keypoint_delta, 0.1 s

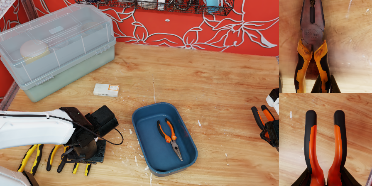R 391 586 322, -7 91 40, 98 -1 20, 46. L -149 709 297, -4 99 11, 100 5 -7, 14. Camera 724, 1 78 63, 100 -1 0

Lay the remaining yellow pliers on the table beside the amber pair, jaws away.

R488500501543500507458500490 L500497500514500498486499501
